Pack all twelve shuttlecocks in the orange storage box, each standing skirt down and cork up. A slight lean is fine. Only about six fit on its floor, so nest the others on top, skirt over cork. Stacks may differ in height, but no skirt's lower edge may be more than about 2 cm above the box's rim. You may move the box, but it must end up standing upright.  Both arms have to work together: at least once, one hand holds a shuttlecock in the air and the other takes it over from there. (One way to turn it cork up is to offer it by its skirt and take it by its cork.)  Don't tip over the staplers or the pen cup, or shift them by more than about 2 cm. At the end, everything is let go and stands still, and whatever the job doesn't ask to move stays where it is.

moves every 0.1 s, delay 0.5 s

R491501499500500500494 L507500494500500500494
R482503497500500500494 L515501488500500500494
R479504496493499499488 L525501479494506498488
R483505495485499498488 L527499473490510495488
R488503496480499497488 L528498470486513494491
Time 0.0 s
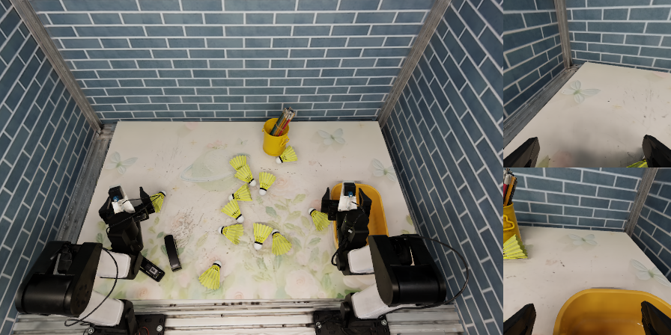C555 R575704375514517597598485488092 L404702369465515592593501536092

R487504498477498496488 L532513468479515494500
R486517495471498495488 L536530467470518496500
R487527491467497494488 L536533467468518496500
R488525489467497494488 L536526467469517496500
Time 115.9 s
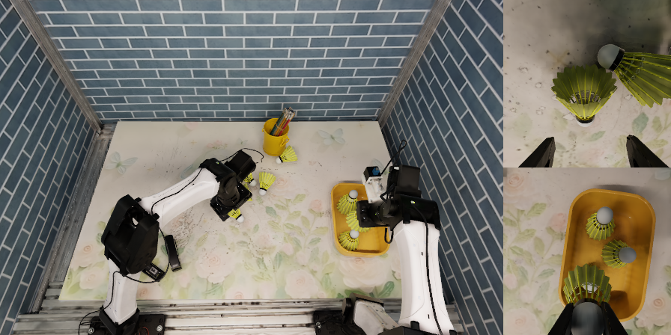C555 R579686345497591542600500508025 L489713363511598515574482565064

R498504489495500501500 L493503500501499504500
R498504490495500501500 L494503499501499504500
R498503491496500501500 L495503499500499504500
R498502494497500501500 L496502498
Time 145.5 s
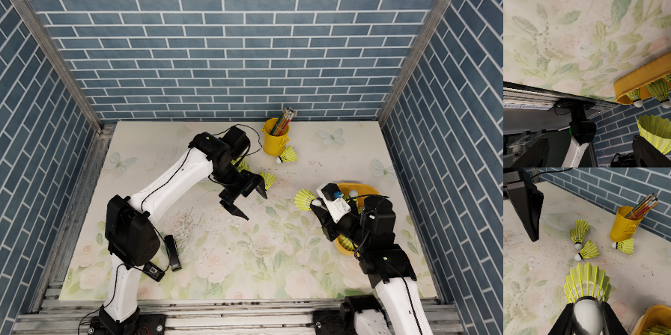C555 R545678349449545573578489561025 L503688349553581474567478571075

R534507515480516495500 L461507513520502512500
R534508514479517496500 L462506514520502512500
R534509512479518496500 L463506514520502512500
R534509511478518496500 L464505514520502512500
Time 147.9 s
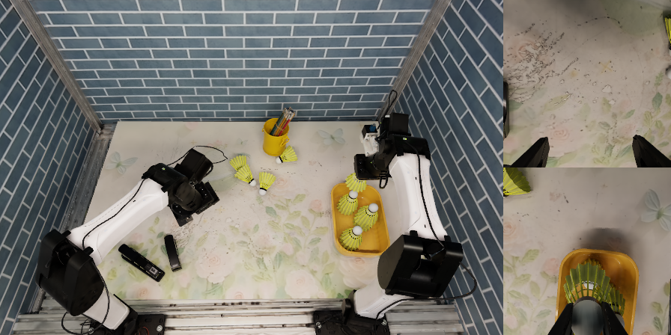C555 R582681375499593538600500504025 L466697353515597521582476551075

L498500502
hold
hold
hold
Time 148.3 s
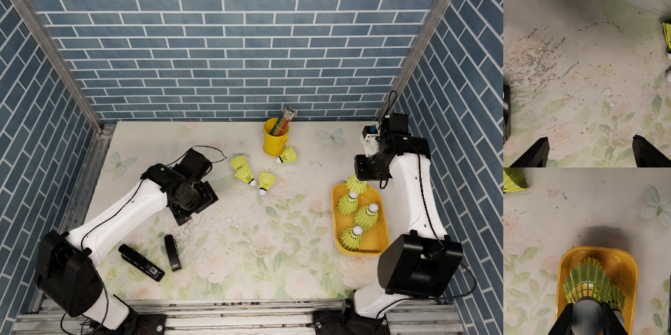C555 R583682374499593536600500503025 L465697354514596523582476551075

hold
hold
R501512500501500500500 L504502505
R503525499503500501500 L509504511
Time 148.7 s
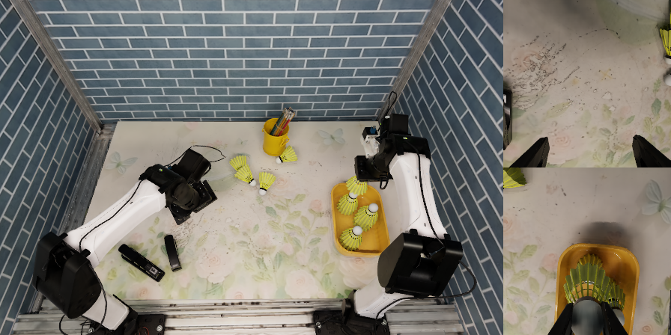C555 R583682374499594535600500503025 L464697355513596526583475550075

R502536498 L517507522500499500500
R501536499504499501500 L525510532500498500500
R498528506507498500500 L529512537502497500500
R498526509509498500500 L530512537502497499500
R498520508508498500500 L529511535503496499500
R498515507507498500500 L531510534503496499500
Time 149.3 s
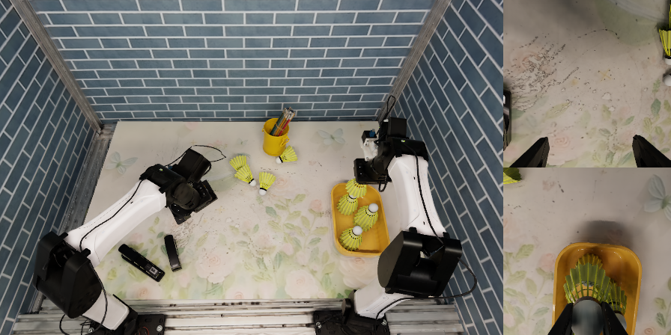C555 R584688373499595532600501502025 L464697356513596526583475550075

R498504508507498500500 L530510532502496499500
R497501505506498500500 L529511531502496499500
R496502501504498501500 L527512530502496499500
R496502499503498501500 L526513528502496500500
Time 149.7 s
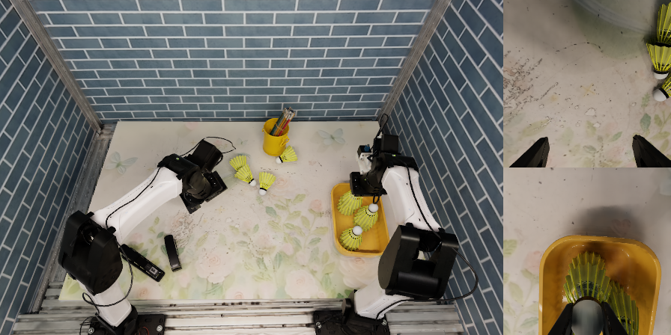C555 R584701371499595531600501501025 L471701366512596527582475552075

R496502498 L525513527501497500500
R496502498 L525513526501497500500
R496501498501499501519 L523514523501497500500
R497501498500499501519 L521516519500496501500
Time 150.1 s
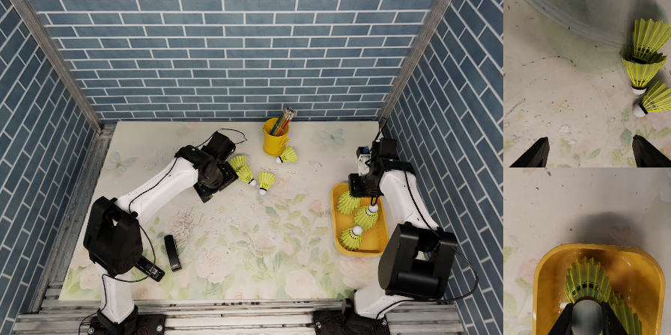C555 R584703373499594535600500501025 L478703377512595530580472553075

R497488499500499501513 L520518517499496501500
R498475500 L519518516499496501500
R499474500 L513517509498497502500
R497470500 L510516504498498502500
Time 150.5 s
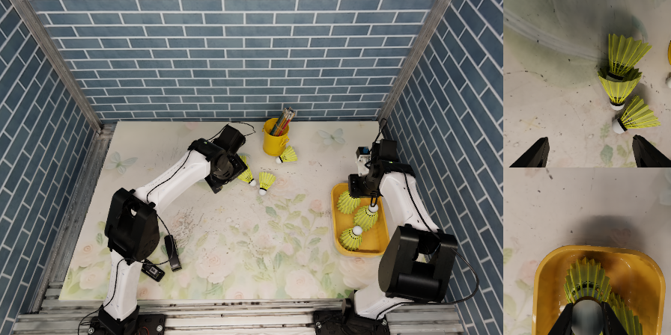C555 R584703373499593537600500502027 L485705387513593534578469554075

R495473496 L508515502498498502500
R494473494 L509515502498498502500
R495474494 L509516503498498502500
R495477495 L509516501497499502500
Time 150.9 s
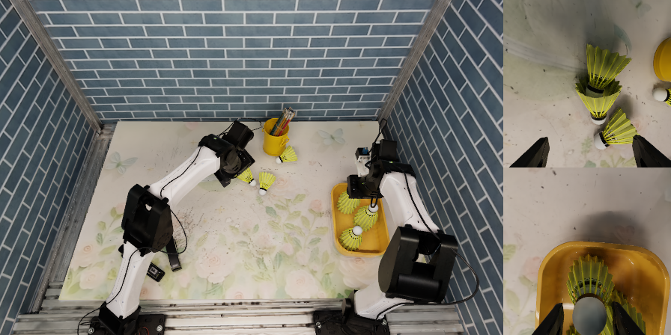C555 R583702373498593536600501503043 L490707394513592538576467556075

R495480496 L508516500497499502500
R496484497 L507514498497499502500
R496485497 L506516497498499502500
R495484496 L506518497
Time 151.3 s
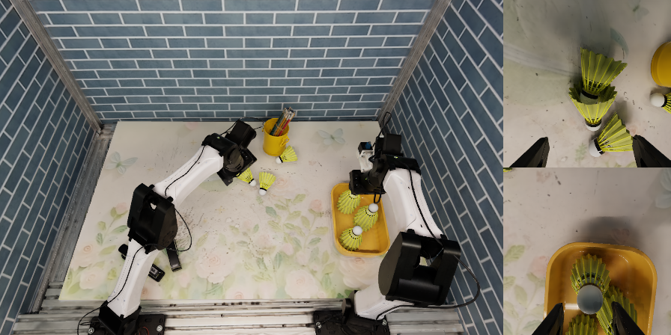C555 R583696372498593537600501503043 L492708396512591539575466557075

R494483496 L506521498
R495483497 L506522498498499501500
R497485499 L506521498
R499488500 L506519497
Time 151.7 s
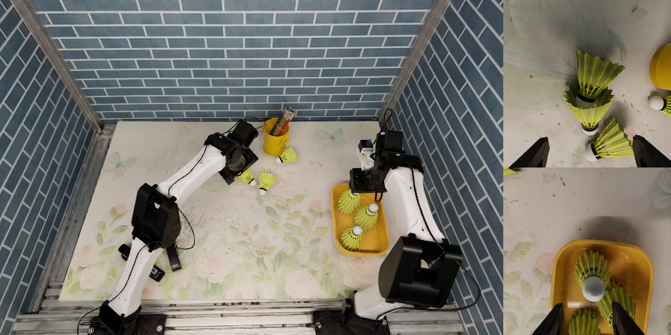C555 R582693371497593536600502504043 L493709398512591539575466557075

R500489501 L506517498
R500489501 L506517498
R500489501 L505517497
R501492501 L504515497
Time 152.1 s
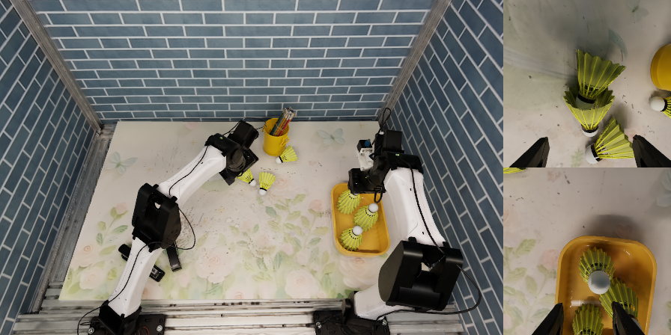C555 R581691370497593536600502504043 L493710398511591539575466557075

R501496499 L503511498
R501498499 L501505499
hold
hold
